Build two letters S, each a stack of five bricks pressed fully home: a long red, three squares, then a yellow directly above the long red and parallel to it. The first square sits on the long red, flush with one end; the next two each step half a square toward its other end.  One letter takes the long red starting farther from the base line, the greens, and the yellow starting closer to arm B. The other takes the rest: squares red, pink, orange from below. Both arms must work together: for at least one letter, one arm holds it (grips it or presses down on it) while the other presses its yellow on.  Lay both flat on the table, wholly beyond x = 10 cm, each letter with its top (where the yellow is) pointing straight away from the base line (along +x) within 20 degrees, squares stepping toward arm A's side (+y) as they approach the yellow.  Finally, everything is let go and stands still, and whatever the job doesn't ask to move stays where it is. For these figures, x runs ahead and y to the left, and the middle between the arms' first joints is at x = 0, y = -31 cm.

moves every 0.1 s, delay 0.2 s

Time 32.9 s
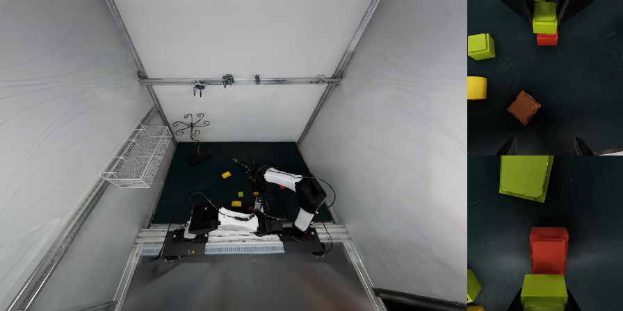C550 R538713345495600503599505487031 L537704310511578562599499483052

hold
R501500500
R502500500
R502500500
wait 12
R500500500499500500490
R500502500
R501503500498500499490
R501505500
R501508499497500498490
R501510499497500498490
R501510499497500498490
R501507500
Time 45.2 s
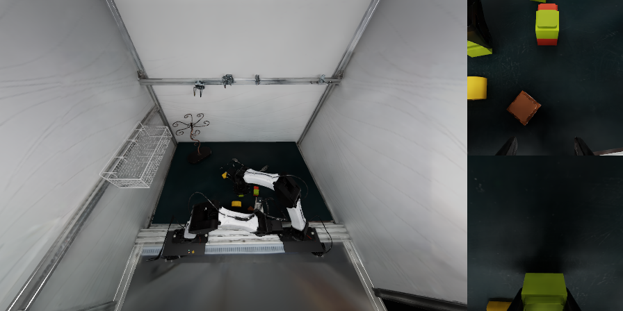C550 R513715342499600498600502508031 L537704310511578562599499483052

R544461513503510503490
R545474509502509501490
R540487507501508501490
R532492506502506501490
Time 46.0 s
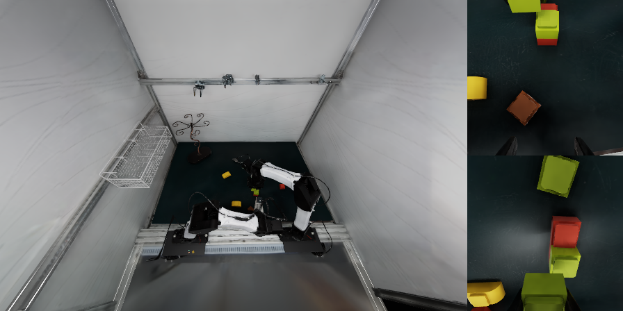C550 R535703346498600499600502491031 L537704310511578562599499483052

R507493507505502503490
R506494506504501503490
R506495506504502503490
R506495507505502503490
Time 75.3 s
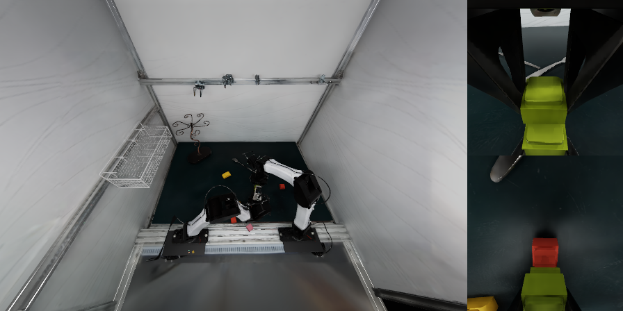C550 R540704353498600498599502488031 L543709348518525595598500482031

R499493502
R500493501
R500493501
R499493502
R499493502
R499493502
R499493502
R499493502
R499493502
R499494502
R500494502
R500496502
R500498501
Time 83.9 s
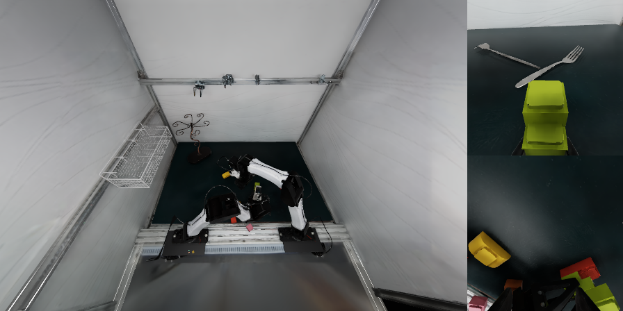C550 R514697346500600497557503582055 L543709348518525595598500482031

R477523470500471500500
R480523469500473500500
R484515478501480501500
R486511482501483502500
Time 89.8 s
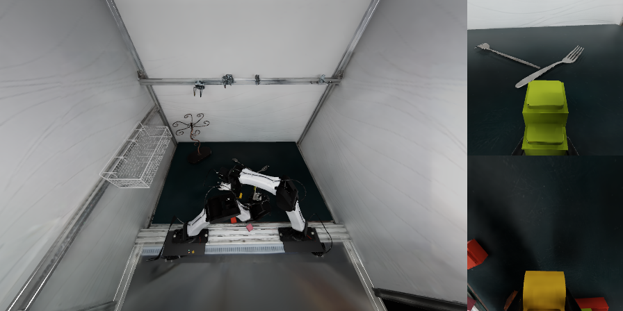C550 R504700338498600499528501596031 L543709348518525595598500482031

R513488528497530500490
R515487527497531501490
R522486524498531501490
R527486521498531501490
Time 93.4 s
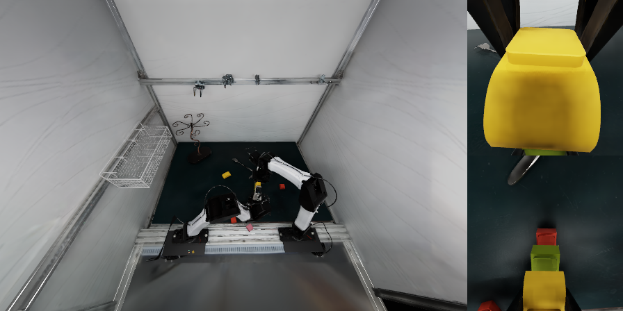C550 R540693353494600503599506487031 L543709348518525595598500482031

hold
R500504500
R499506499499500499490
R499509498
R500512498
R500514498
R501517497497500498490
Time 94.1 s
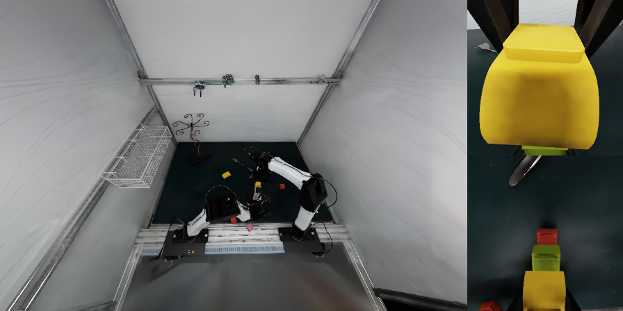C550 R540693353494600504599507487031 L543709348518525595598500482031

R501515497497500498490
R501513497497500498490
R501513497497499498490
R502513496497499498490
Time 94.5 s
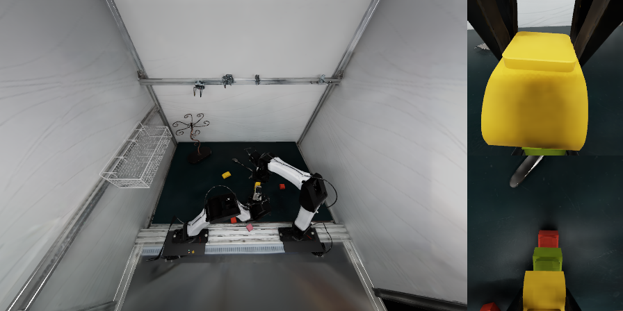C550 R540694353493600504599507487031 L543709348518525595598500482031

R502513496497499498490
R502513496497499498490
R501510497497499498490
R500507499
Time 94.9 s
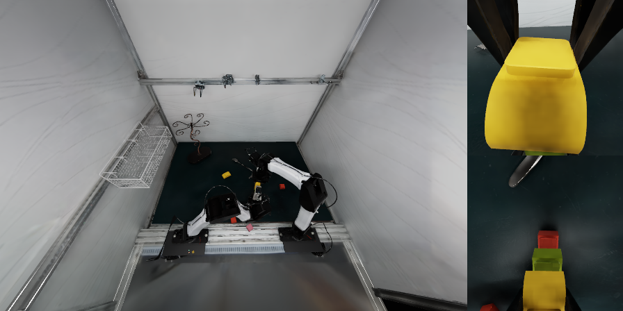C550 R540696353494600503599506487031 L543709348518525595598500482031

R500504499
hold
hold
hold
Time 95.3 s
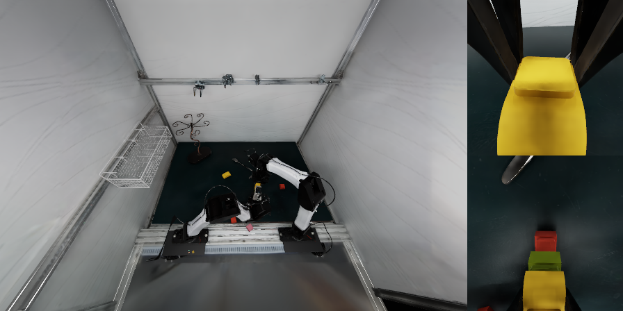C550 R540697353495600502599505486031 L543709348518525595598500482031

R500501499
R500503499499500499490
R500505499
R500506500498500499490
R501508500497500498490
R501509500497500498490
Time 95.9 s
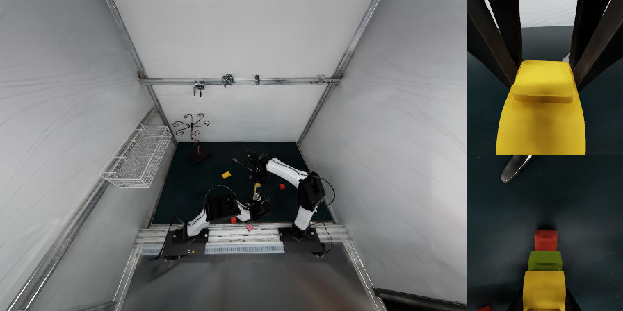C550 R540698352496600501599504487031 L543709348518525595598500482031

R500506500
R500505500
R500505500
R500505500
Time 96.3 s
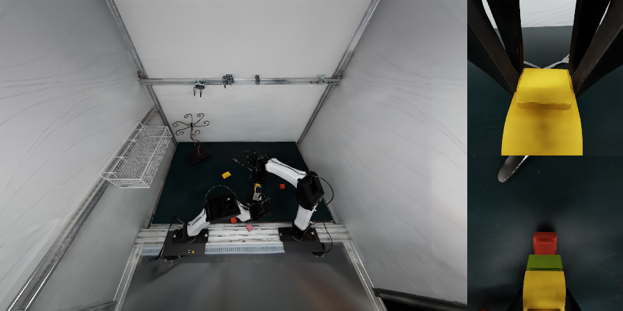C550 R540700352497600500599503487031 L543709348518525595598500482031

R500505500
R500505500
R500505500
R500504500
R500506500500501500490
R500508500501500501490
R500511500
R500513500
R500512500
R500512500
R500512500
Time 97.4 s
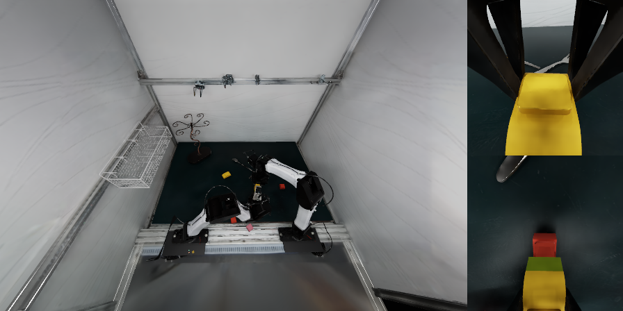C550 R540700352497600500599503487031 L543709348518525595598500482031

R500512500
R500512500
R500512500
R500512500
R500512500
R500512500
R500512500
R500512500
R500512500
R500512500
R500512500
R500508500
R500504500
R500502500
R500500500
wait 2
R500500500500500500525 L500500500500500500540
R500500500500500500525 L500500500500500500540
R500500500500500500523 L500499500500500500540
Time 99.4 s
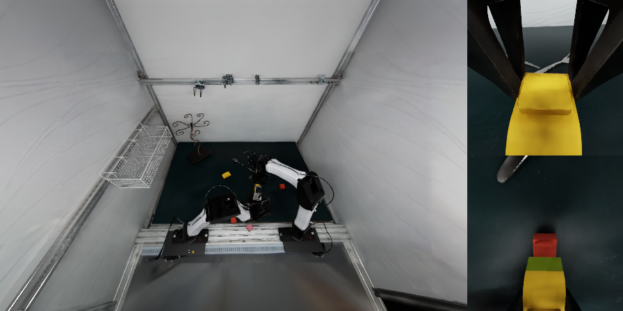C550 R540700352496600501599504487033 L543709348517526595598501482037

R500498500 L506489500501499495509
R500495500 L508484500502499493500
R500495500 L509483500502499493500
R500495500 L509483500502500493500
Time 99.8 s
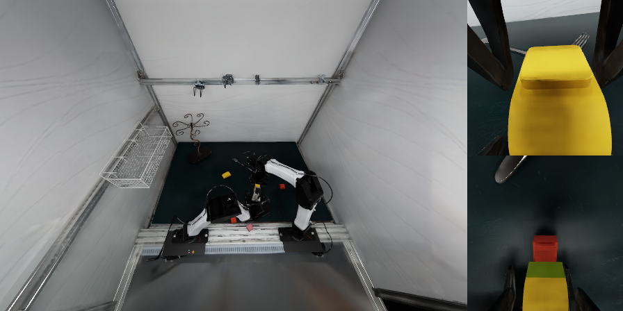C550 R540702353497600500599503487055 L540713348516529594598507482076

R500495500 L507484501502500494500
R500486500 L504487501502499495500
R500477500 L503488500502499496500
R501463501 L502484496502499496500
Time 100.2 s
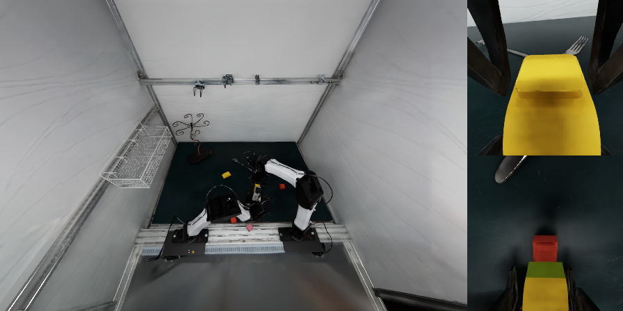C550 R540702353497600500599503487055 L542712348516528595598504482076

R502452502 L500481493
R513458501 L498476486
R525469498500498500500 L495476481
R538490497498497498500 L493480481499501504500
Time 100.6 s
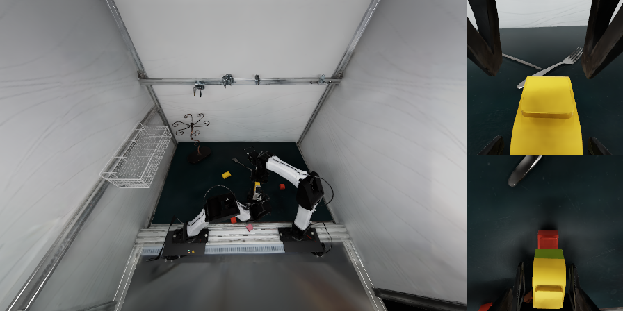C550 R539691354495600503599505488055 L543705347517525595598498482076

R543504499498497498500 L490486483499502505500
R540513499498496498500 L488494487499502507500
R538516502499495499500 L487502491499504508516
R535516506502494501500 L488506493499507508516
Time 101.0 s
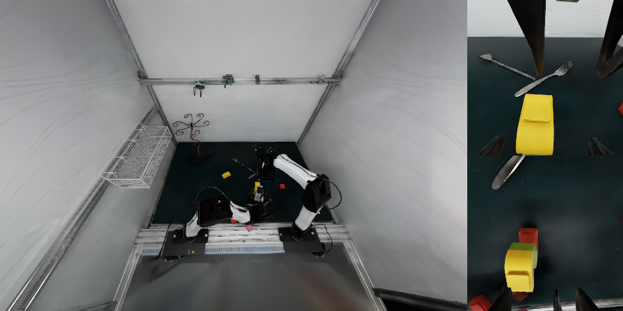C550 R550689353497600500599503488055 L544695342520523595598495481076

R536516508503494501500 L490507495499510508509
R537516509503494501500 L494507498499515506500
R536517511504493501500 L498506500499518505500
R537518510503493501500 L499506503500520504500
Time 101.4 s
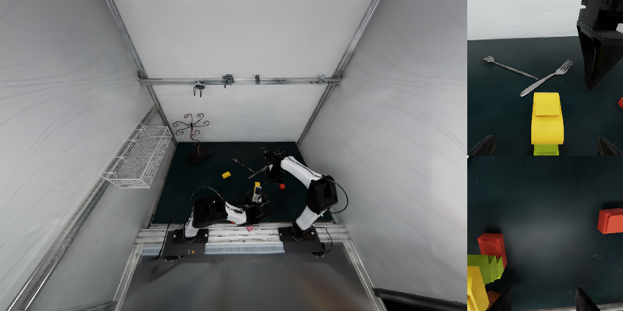C550 R565697353498600497600502491055 L540694339526524594597498474092

R537518510503493501500 L501505505500521503500
R537517510504493501500 L503504504500523502500
R533516510504493501500 L504503502500523502500
R530514509504493500500 L504503501501526502500
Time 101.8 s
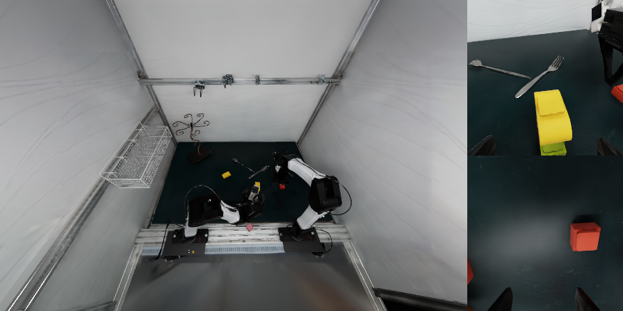C550 R578703355498600497600502494055 L538695341540526588591500459092

R528513510504494500500 L504503501501529502500
R519509508503495500500 L503504501501531502500
R510506506502496500500 L505503499501533501500
R503504504501497500500 L506502496501534500500
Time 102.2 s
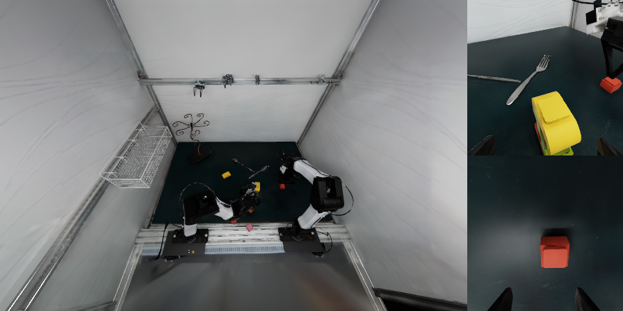C550 R587707356497600499600503497055 L537696344554527579583500444092

R501504502 L506502493502535500500
R501504501 L505502492502536501500
R501504501 L505502490502536501500
R501504500 L504502488502537500500
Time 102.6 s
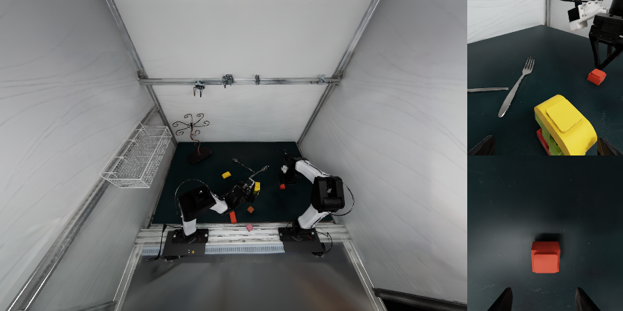C550 R588707357497600500600503499055 L536696347572528564566499425092

R500503500 L504503487502537500500
R500503499 L504503487502537500500
L505505488501537500500
L503512487500537502500
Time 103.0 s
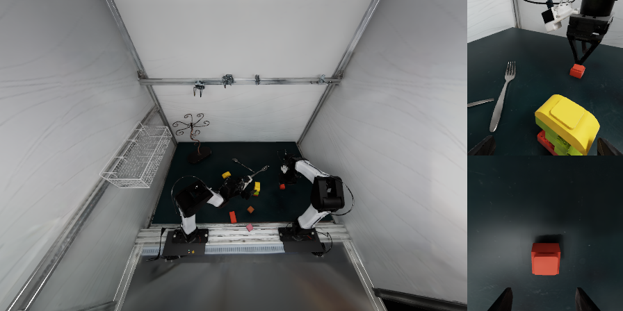C550 R588708357497600500600503500055 L534695349587526542544500410092

L500519486498536503500
L499520483497529504500
L498520483497528503500
L497520484496529503500
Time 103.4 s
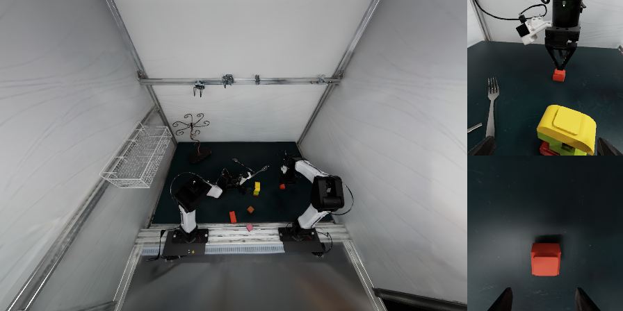C550 R588708357497600500600503500055 L534692351596523515515503401092

L496520488496523503500
L495519488495520503500
L494520484495520503500
L495519486495516502500
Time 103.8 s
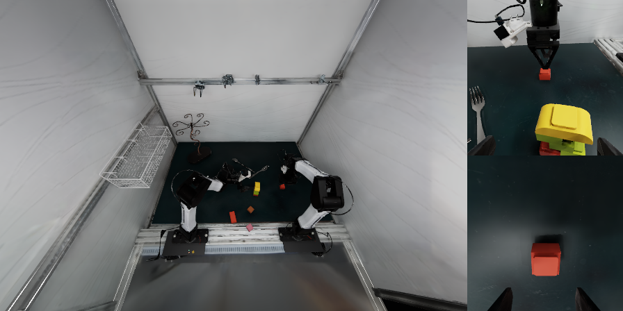C550 R588708357497600500600503500055 L533692351597524499498504400092

L495519489495511502500
L495519487494508502500
L496517489494507501500
L497516491495506501500
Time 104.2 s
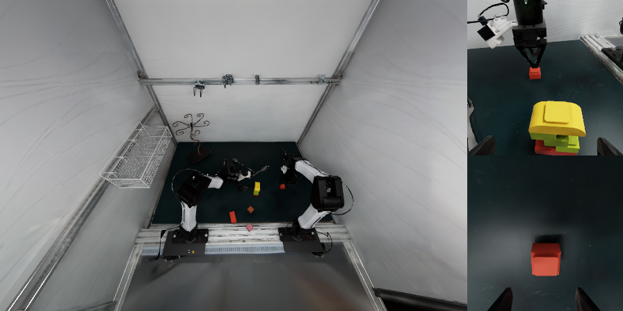C550 R588708357497600500600503500055 L533693350596525489488504401092

L497516492495505501500
L497513494496504501500
L498506496497502500500
L499501498
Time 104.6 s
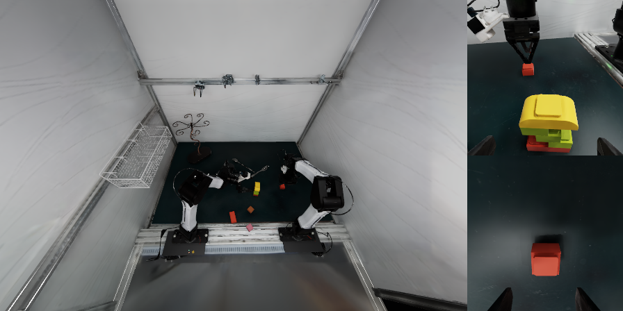C550 R588708357497600500600503500055 L532696348595526485484501401092

hold
hold
hold
hold
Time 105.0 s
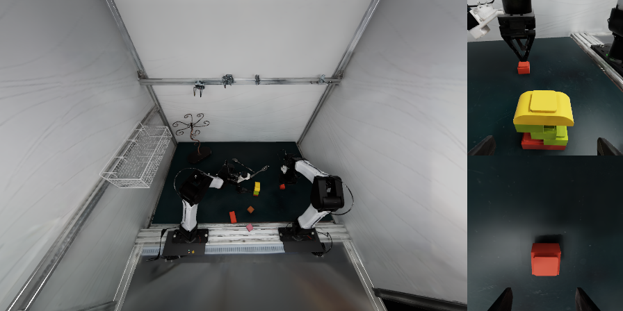C550 R588708357497600500600503500055 L532697347595525482482499402092

L505502502
L511503503500501500500
L519505503
L526504502
L527503497
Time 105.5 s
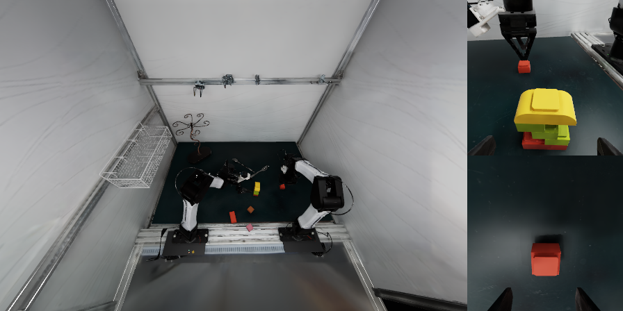C550 R588708357497600500600503500055 L533698349595525482482499402092

L526503495
L519502497
L514500500502498500500
L509498503502498500500
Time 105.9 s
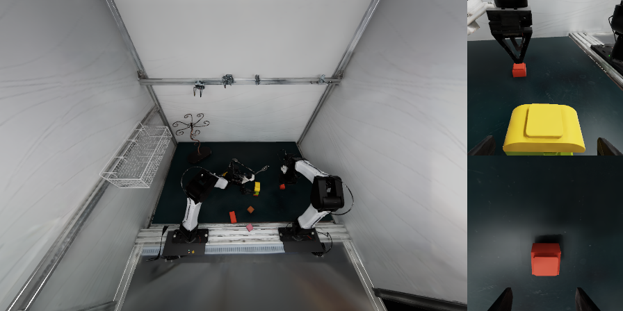C550 R588708357497600500600503500055 L539700346595525479479498402092

L507497504502498500500
L505498504502498500500
L505499502
L505499502
